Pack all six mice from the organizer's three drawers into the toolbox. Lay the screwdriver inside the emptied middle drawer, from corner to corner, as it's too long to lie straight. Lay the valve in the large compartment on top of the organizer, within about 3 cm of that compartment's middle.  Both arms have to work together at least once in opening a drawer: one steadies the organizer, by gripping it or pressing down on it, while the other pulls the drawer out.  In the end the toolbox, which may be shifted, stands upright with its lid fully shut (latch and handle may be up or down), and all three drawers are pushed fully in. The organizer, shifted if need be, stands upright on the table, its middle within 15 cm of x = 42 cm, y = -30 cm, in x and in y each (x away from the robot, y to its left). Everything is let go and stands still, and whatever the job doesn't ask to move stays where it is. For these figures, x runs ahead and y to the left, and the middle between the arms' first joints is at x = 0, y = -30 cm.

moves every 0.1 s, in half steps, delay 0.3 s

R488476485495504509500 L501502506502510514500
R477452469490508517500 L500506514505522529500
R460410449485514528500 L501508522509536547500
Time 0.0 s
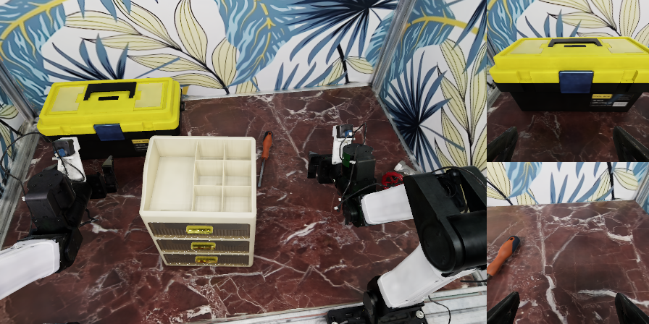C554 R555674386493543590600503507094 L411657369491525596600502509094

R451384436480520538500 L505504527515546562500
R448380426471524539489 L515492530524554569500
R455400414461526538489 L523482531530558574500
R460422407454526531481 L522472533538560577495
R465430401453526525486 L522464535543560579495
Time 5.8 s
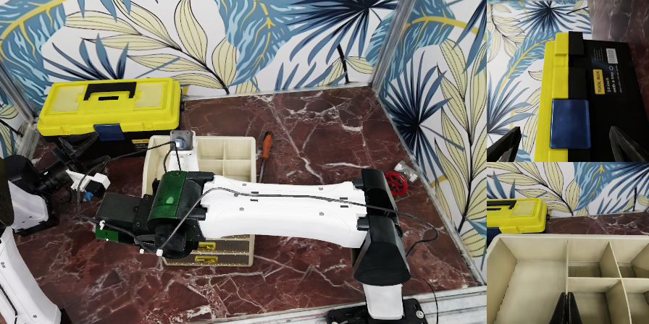C554 R477628340503544590600498498002 L413662386565500576501600500088

R498530498484500498499
R498530498484500498499
R498530498484498498499
R498530498484498498499
R498530498484498498499
R498530498484498498499
R498516498484498498499
R498502498484498498499
R498490498484498498499
R498476498484498498499
R499466494486498496499
R501456492490496497499
R505460489494494495499
R510462485496494498499
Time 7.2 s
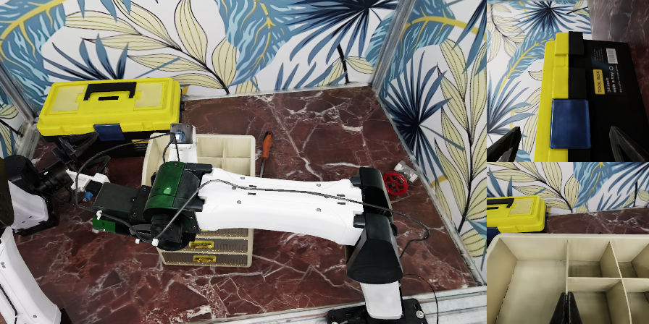C554 R477627342504548587600499496002 L413662386565500576501600500088

R512462487500494498499
R509462489500494498499
R509460489502494498499
R509460489502494498499
R509460491504494496499
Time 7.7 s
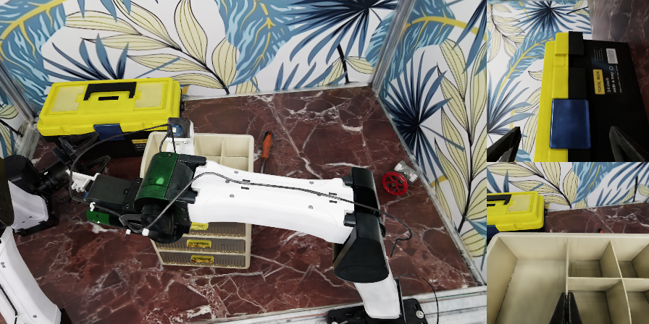C554 R476627342505552585600499494002 L413662386565500576501600500088

R509462495506494497499
R510466503508498499499
R511470509512500501499
R511470513512502503499
R511472513512502503499
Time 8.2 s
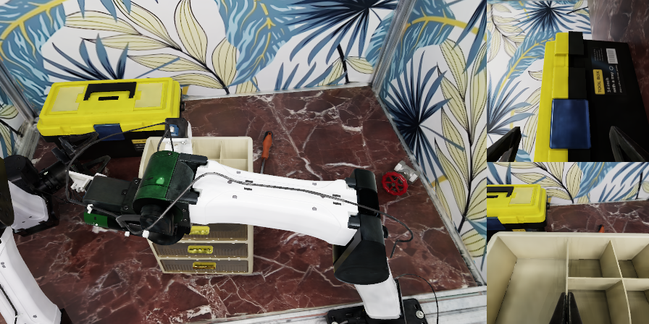C554 R476626339503556583600496498002 L413662386565500576501600500088

R511472511512504503499
R511474511510504503499
R511474511510504503499
R511474511510504503499
R509474509510504503499
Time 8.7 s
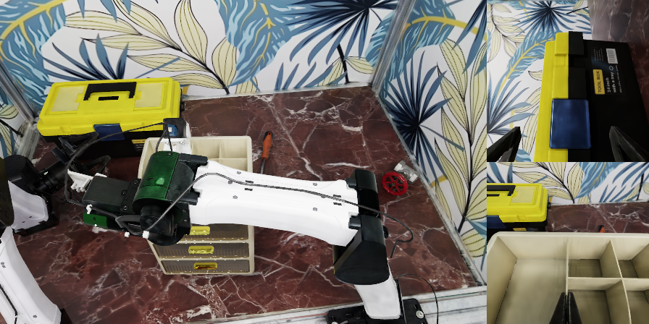C554 R476626339503556583600495499002 L413662386565500576501600500088

R507476509509502505499
R505476507509502507499
R501478508509502509499
R497482508509504509499
R495488507509504509499
R493492507509504507499
R493492507507504505499
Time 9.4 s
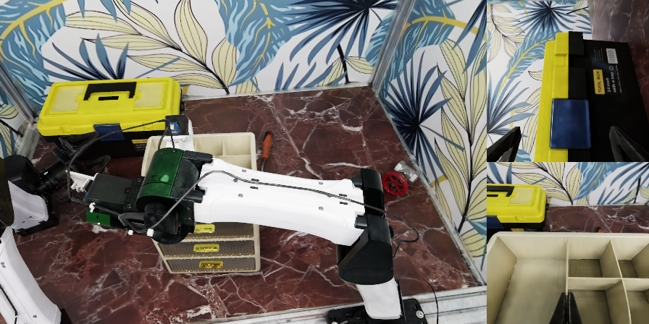C554 R477624339504555583600494500002 L413662386565500576501600500088

R495492507507504505499
R495492507508502503499
R495492506508502501499
R497494506508502501499
R499494506508502499499
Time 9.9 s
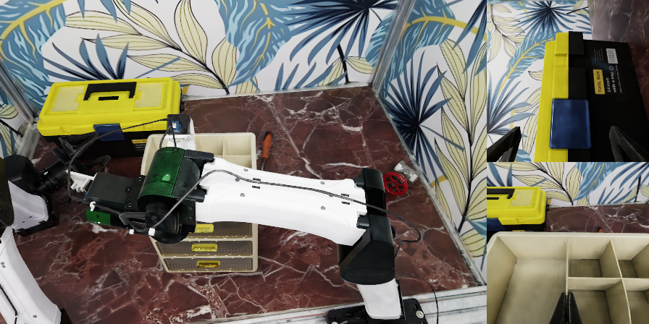C554 R477624339503555583600496499002 L413662386565500576501600500088

R499494508508502499499
R499494508508502499499
R499494508508502499499
R499494506508500499499
R499494506508500497499
R501494506508502497499
R503494506506502497499
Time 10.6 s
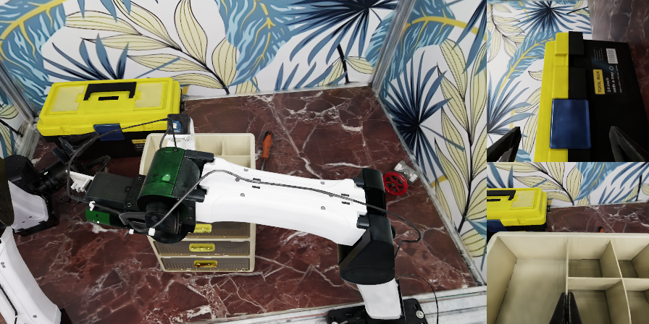C554 R477624339502555583600498499002 L413662386565500576501600500088

R505494507507502495499
R522494504507496495499
R538494500507490495499
R563492495506482497499
R581472493506474501499
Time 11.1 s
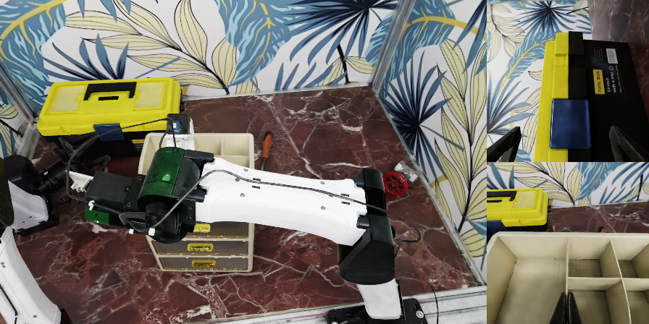C554 R476624339502555584600498499002 L413662386565500576501600500087

R590468490506470499499
R584470491504468500499
R563478491502468504499
R544488489499468508499
R519494488497470512499
